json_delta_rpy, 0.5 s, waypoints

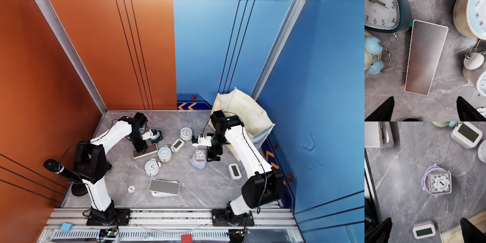R 262 -192 211, 3 26 -97, 99 -11 0, 93. L 355 193 104, 7 0 -100, -84 -54 -6, 80. Camera -120 -59 901, 65 0 -76, 0 -100 0

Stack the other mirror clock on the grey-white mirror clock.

{"right": {"rotation": {"roll": -0.1, "pitch": 0.0, "yaw": 0.0}, "grip": 1.00}, "left": {"position": {"x": 13.3, "y": -9.5, "z": -11.2}, "rotation": {"roll": -1.0, "pitch": 1.2, "yaw": -11.7}, "grip": 0.84}}
